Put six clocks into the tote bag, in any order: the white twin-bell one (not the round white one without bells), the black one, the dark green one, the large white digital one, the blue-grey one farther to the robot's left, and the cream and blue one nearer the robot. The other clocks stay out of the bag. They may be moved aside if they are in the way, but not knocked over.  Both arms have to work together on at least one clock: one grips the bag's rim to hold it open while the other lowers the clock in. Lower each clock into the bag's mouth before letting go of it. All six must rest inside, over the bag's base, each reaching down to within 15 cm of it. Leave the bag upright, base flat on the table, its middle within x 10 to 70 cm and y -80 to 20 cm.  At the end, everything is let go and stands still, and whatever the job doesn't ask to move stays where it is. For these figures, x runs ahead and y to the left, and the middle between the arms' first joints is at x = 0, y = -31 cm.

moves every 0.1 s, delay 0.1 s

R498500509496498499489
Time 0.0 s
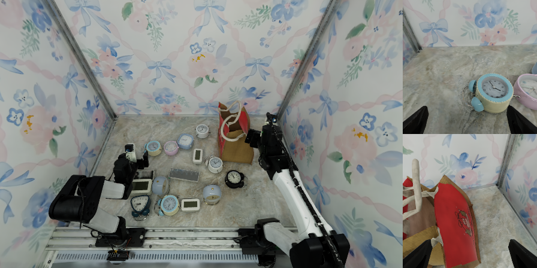C551 R570653375514545588598508481092 L418695375497527596600504502092

R496501519493495499489
R494500532488492498475
R493495539487490497481
R492493541486488497472
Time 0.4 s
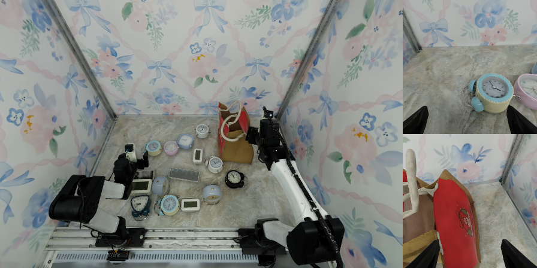C551 R569655381511554584599505484069 L418695375497527596600504502092

R490496539484487496481
R490500537482486496472
R490503536481486496481
R491505534480486496472
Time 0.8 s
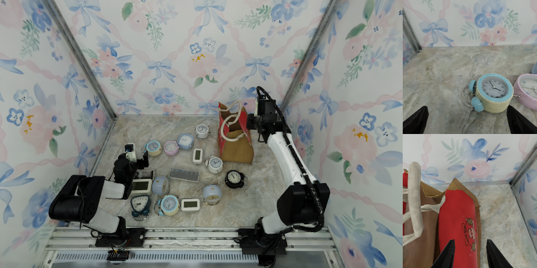C551 R566653397504565576600499495034 L418695375497527596600504502092

R491508532479487496481
R483509524481488498480
R474510515482489500489
R464511500486491503500
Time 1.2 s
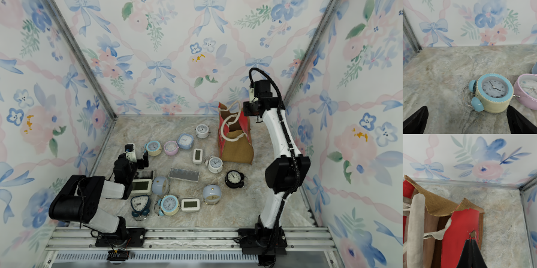C551 R563652412498575566600496507002 L418695375497527596600504502092

R455508492491493505500
R450505485494494506500
R451495490499496508500
R454488493502498509500
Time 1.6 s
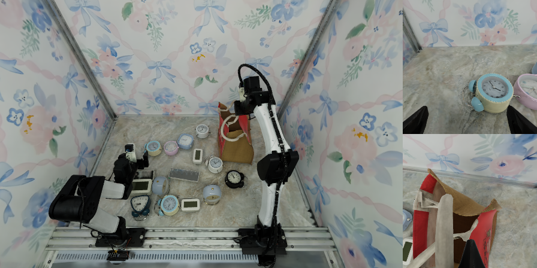C551 R550654412491580559599500515000 L418695375497527596600504502092

R456482495505499510500
R456477492505499510514
R457474488505499510506
R468475475501500508506
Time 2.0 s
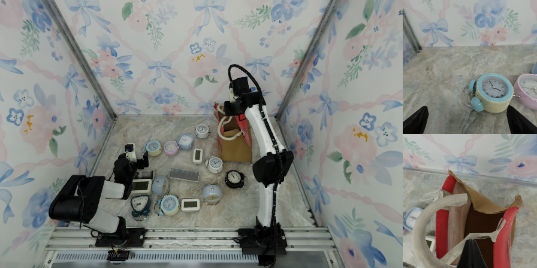C551 R537653410485579560598506518006 L418695375497527596600504502092

R479477463496500505500
R490480452492501503508
R496485445488501501508
R499490456490501501505
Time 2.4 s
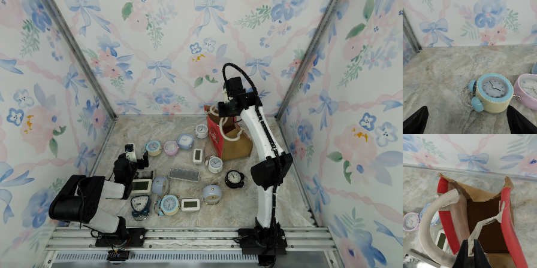C551 R530649402481580557598510518011 L418695375497527596600504502092

R500497458489500499511
R500502460489500499511
R499505460488500499506
R499504467490500499500
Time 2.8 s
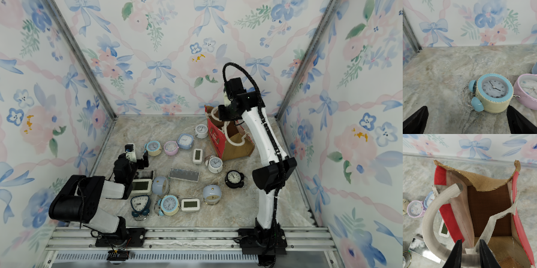C551 R530648393481584551598511517022 L418695375497527596600504502092

R500507470490500499514
R501510473490500498514
R501511473490500498508
R500508474491500498500
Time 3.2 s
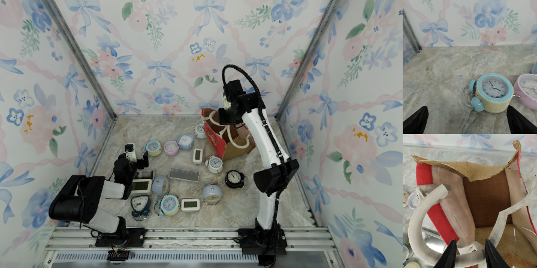C551 R529650387482587546598511517035 L418695375497527596600504502092

R500505477493500499500
R501502478494500499500
R501501479495500499500
R501501479495500499500
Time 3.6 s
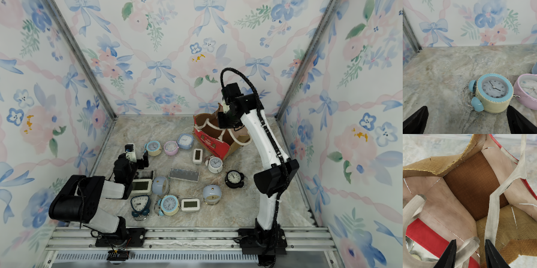C551 R529652384484590541598511516035 L418695375497527596600504502092

R501500482495500500500
R501498485496500500500
R501497487
R501496488
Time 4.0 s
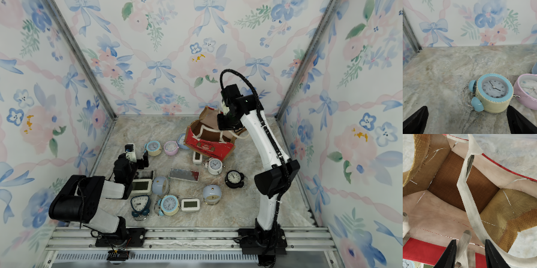C551 R529653381484591538598511516035 L418695375497527596600504502092

R501496489
R501496489
R501496491
R500496493
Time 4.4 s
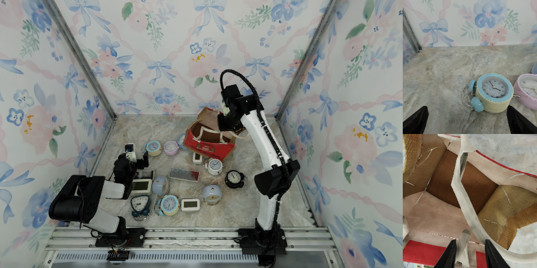C551 R530653380484592537598511516035 L418695375497527596600504502092

R500497496
hold
hold
hold
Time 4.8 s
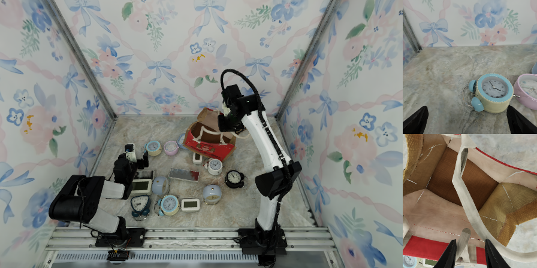C551 R530652378484592536598511516035 L418695375497527596600504502092

hold
R501495506503498499500
R503490510505496499500
R505482517509493498500
R508479523512491497500
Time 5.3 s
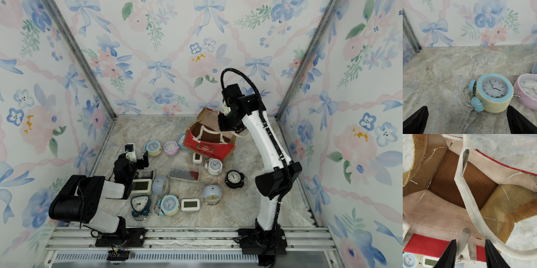C551 R530650379483591539598511518035 L418695375497527596600504502092

R509483527512486494500
R510490531512483491500
R508497531511480489500
R506502528511478488500
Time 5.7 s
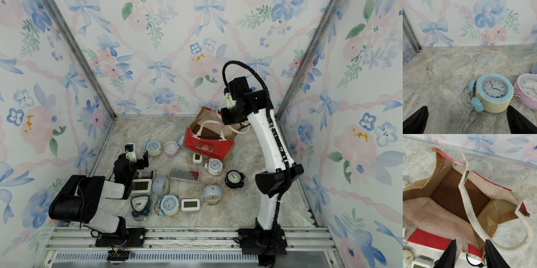C551 R532642384481586548595504531035 L418695375497527596600504502092

R504502528512476488500
R503502529512476488500
R503502528512476488500
R503501527513475488500
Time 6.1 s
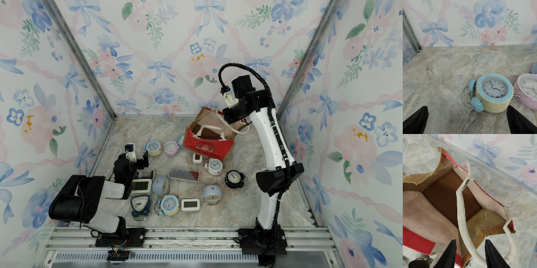C551 R535642388479583551586491550035 L418695375497527596600504502092

R502505529512475488500
R503506529512475488500
R503506531514475488506
R502510532513475488506
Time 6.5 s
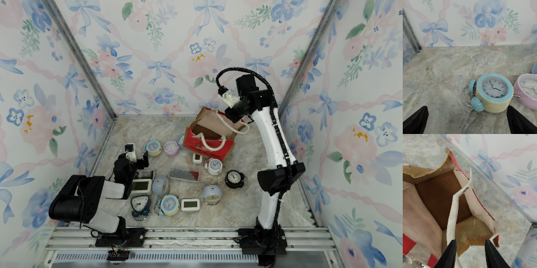C551 R536641393476581554571476566036 L418695375497527596600504502092

R502513534514475489509
R502510535515475490507
R502514536515477491511
R501512534514479492508
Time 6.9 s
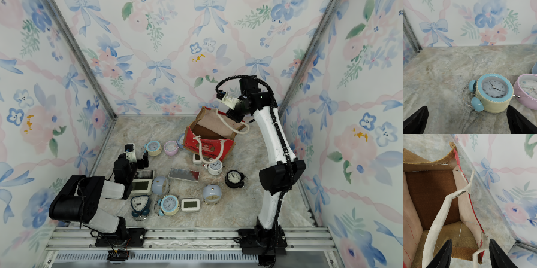C551 R538645399472578556551463577047 L418695375497527596600504502092

R500512531513481493505
R499507525510486496500
R500510523508489496508
R500511522507490497508
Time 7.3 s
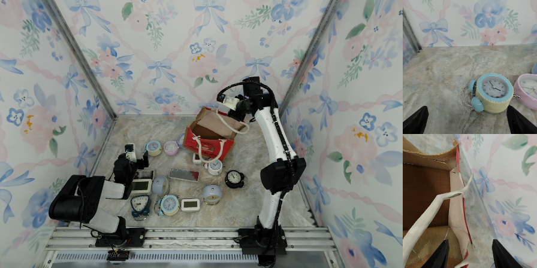C551 R539646404468574559536452580054 L418695375497527596600504502092

R501515522506491497505
R502516523505491497500
R502517523505492497500
R502516522505492497500
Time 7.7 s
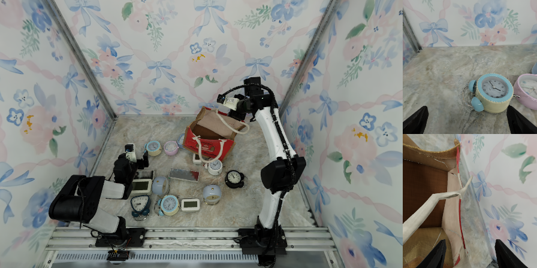C551 R539647407465572560528447580059 L418695375497527596600504502092

R501513519504493498500
R501511516503495499500
R501511514502497500500
R501509513
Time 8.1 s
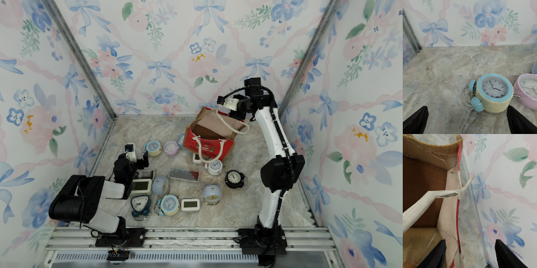C551 R539648409464571560523444580059 L418695375497527596600504502092

R501509513
R502510512
R502510510
R501508507
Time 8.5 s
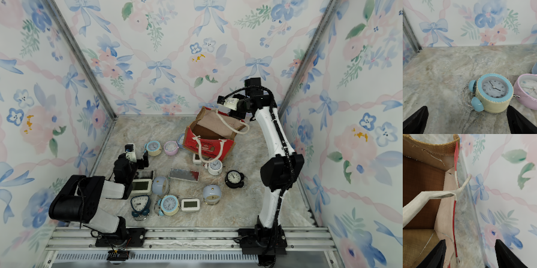C551 R539649411463570561522443579059 L418695375497527596600504502092

R499504503
hold
hold
hold
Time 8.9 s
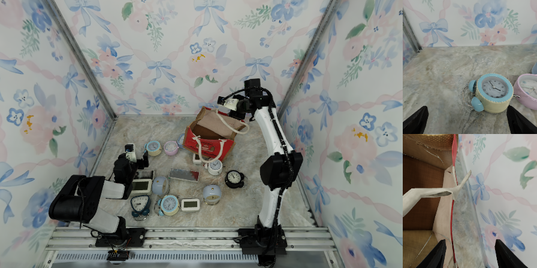C551 R539651413462570560522443579059 L418695375497527596600504502092

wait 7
R499507495496499502500
R497515490492497503500
R492525491491496504486
R489531494490496504486
R488532502492497503480
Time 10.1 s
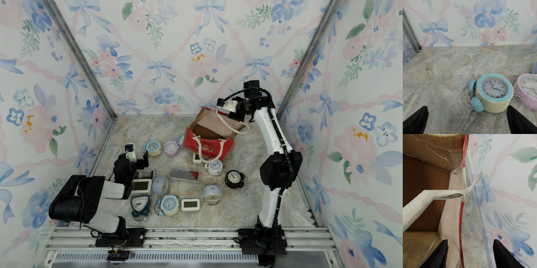C551 R538655411459573555521448583051 L418695375497527596600504502092

R487526511496498502488
R491519511498499501460
R492512507499499501465
R493505503500500501485
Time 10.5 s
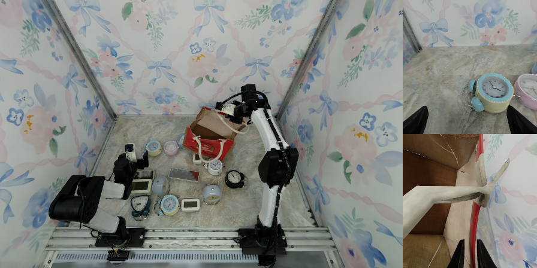C551 R536663412458575551520453586010 L418695375497527596600504502092

R494501503
R495500503
R495500502
R500499501501503501498
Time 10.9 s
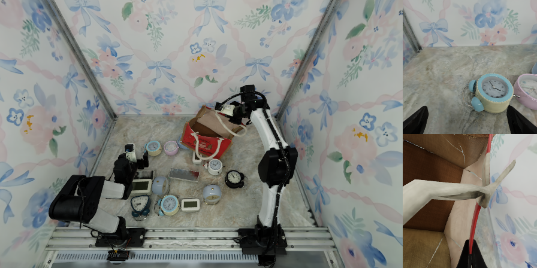C551 R536664412458575551520453586003 L418695375497527596600504502092

R506498500502506502498
R515496496503511502498
R523492491503515502498
R530489489503519501498
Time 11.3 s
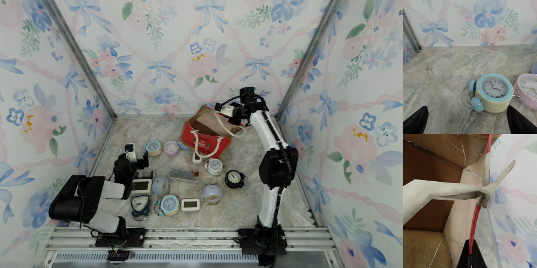C551 R536665412458573554525452584003 L418695375497527596600504502092

R532488490504521500498
R536488491504523499498
R539487492505525499498
R541487493504527498498
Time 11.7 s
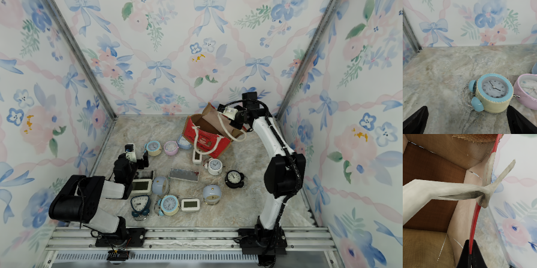C551 R541665408465571561539452579003 L418695375497527596600504502092

R541487493504529498498
R541487492503530497498
R540487490503531497498
R538487486503532497499
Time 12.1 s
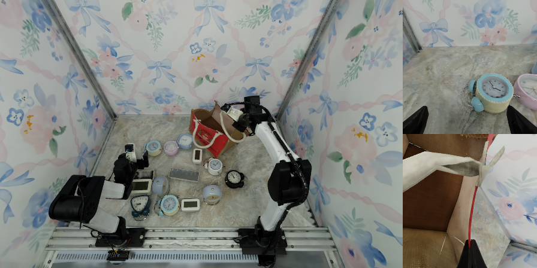C551 R549664405481571568556451567003 L418695375497527596600504502092

R538490484502533497499
R535491481502533497499
R534491479501533497499
R535493477500533497499
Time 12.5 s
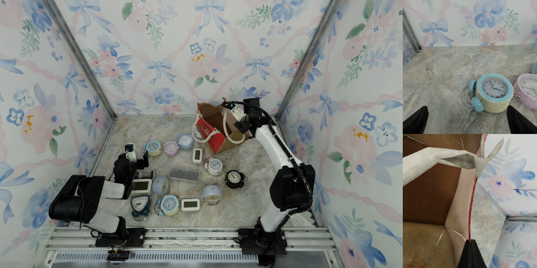C551 R556663402500570571572450549002 L418695375497527596600504502092

R535494477498533497499
R536497479495533498499
R537499482492532498499
R539504485489531499499
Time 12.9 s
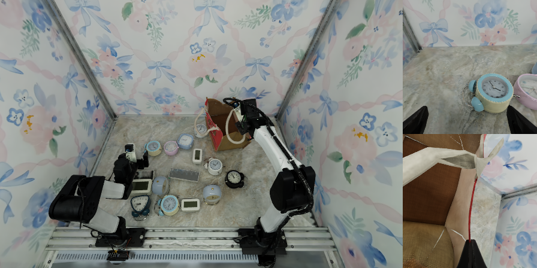C551 R561662398518572567583453529002 L418695375497527596600504502092

R538509489488530500499
R538511486487529502499
R540516481485529503499
R534516479486522500499
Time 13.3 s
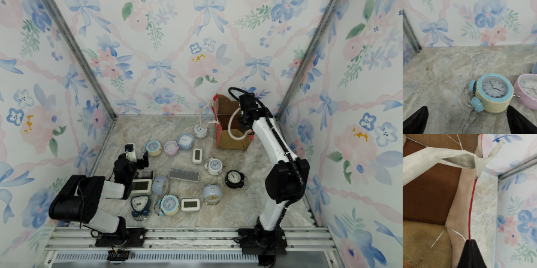C551 R567662399529577556591459510002 L418695375497527596600504502092

R530519475485519500499
R525520473485516500499
R524521473484515501499
R521521474484511500499
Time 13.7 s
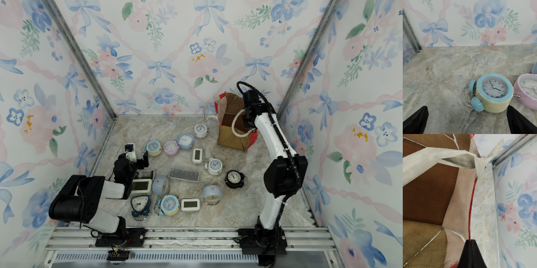C551 R572663398534580549593463495002 L418695375497527596600504502092

R518522474484510500499
R515523473483508500499
R515524472482508501499
R515525471482508501499
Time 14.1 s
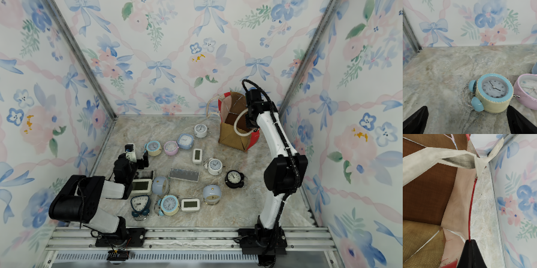C551 R576663397536581546593466486002 L418695375497527596600504502092

R515526470481508501499
R512526470481507501499
R509525472481504500499
R506524472481502500499
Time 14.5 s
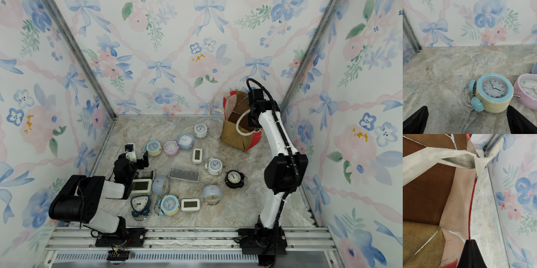C551 R579664397538582542593468480002 L418695375497527596600504502092

R505524473482501499499
R505524473482500499499
R505524473482500499499
R504523474482500499499
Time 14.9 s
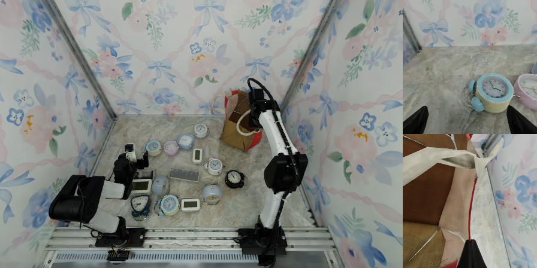C551 R579664396538583541592468478002 L418695375497527596600504502092

R502522474482499500499
R499518475484499500499
R496513478487498501499
R493509482490497502499
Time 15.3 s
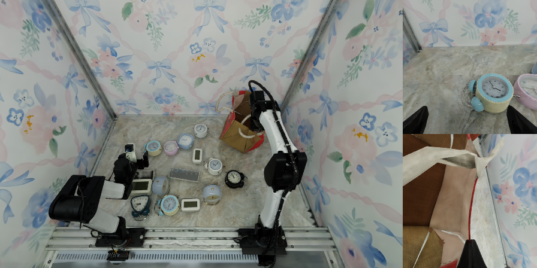C551 R582668394541585534591464478002 L418695375497527596600504502092

R494506486493497502499
R495503490495498502499
R496501494
R498497499
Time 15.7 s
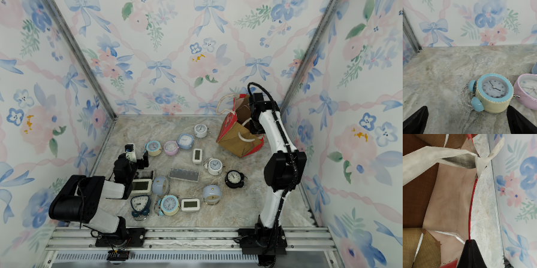C551 R581671389539588526592465483002 L418695375497527596600504502092

R499495503
R501494505504500499499
R501494505504500498499
R501494505504500498499
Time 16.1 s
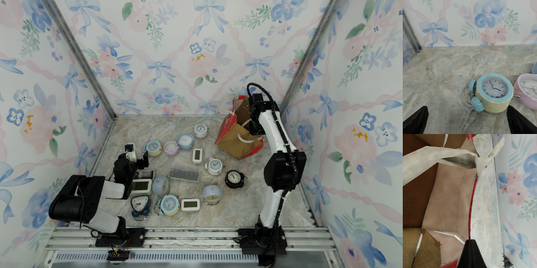C551 R580671388538589525592465485002 L418695375497527596600504502092

R501494505504500499499
R502494505504501499499
R502494504503501500499
R502494503503501500499
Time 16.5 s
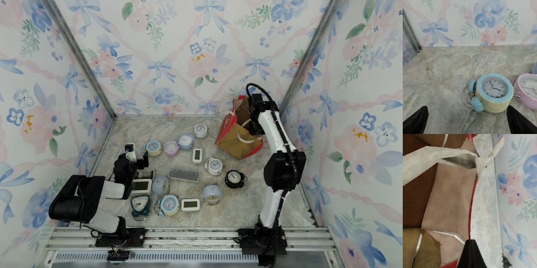C551 R580671388538589525592464485002 L418695375497527596600504502092

R499494505504502503499
R496494507505503507499
R492494509506504513499
R489494512508506518499
R487496514508507521499
R485499515508508523499
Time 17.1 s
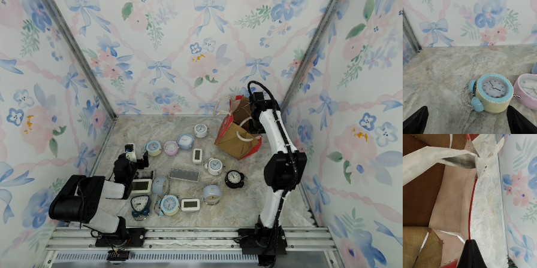C551 R578670389532591527595472484002 L418695375497527596600504502092

R482500517508508524499
R481502518508509525499
R483504516506507520535
R486507514504505515535
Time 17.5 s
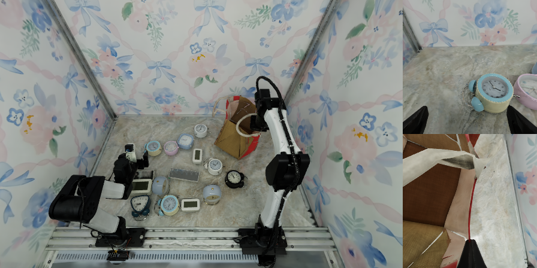C551 R576668391517593531597490476007 L418695375497527596600504502092

R493507511502504509523
R500505508501503505500
R503503508502503502500
R505502508502503501500
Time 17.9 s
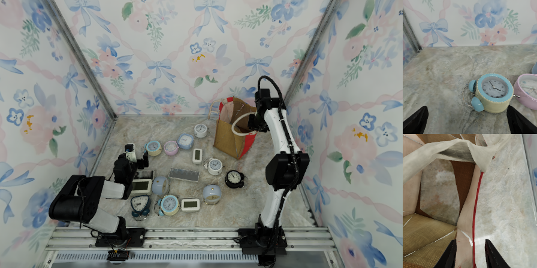C551 R571669392508594532597500475035 L418695375497527596600504502092

R503486505504502500500
R503470502506502500500
R495451498510502501500
R486439493511502503500
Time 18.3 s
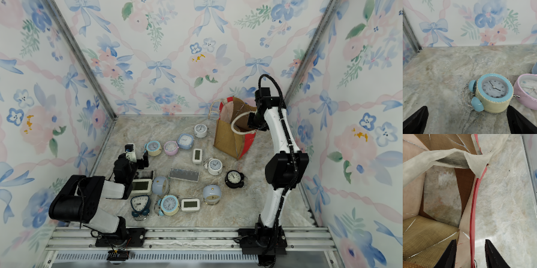C551 R571666394507593535596503473035 L418695375497527596600504502092

R474454492508502506500
R462471492505501508500
R455492494500501510500
R455497496499502511500
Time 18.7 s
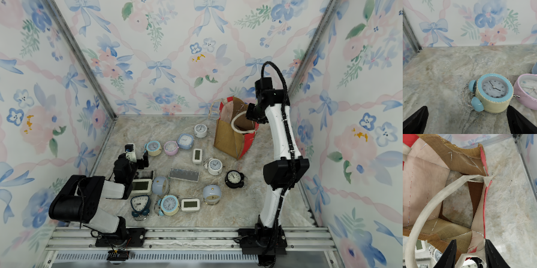C551 R563652394502589545596511473035 L418695375497527596600504502092

R471495499501503508500
R475494499501503507500
R477493500502503507500
R474493501502502507500
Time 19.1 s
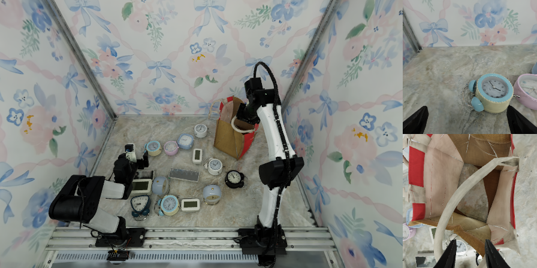C551 R552652394495590544594519471035 L418695375497527596600504502092

R480493501502502505500
R483493502502502504500
R487493501502502504500
R487494500502501503500
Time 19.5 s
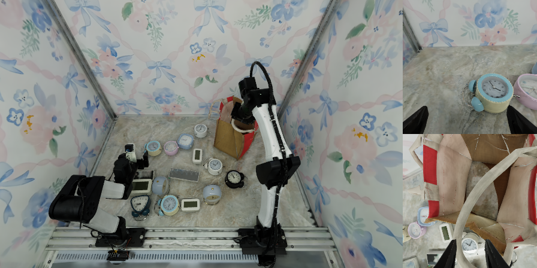C551 R546652394491589545592525470035 L418695375497527596600504502092

R487494500502501503500
R488494501502500503500
R489494502502500503500
R489493503503500502500
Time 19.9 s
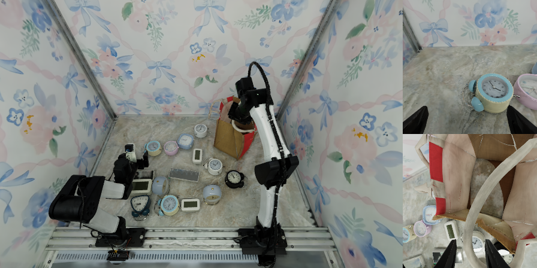C551 R542652394489589544591527469035 L418695375497527596600504502092

R489493502503500502500
R492493501503500501500
R495493502503500501500
R498493503503500501500
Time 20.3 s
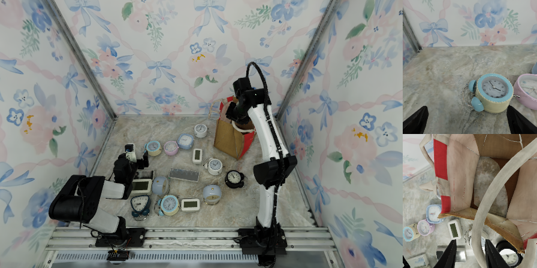C551 R540652393487589544590529468035 L418695375497527596600504502092

R498493503503500500500
R499493503503500500500
R499493503503500500500
R499494502
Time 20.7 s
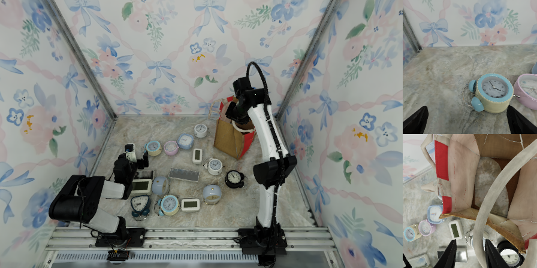C551 R539651394487588545590530468035 L418695375497527596600504502092

R499496501
R499498501
hold
hold
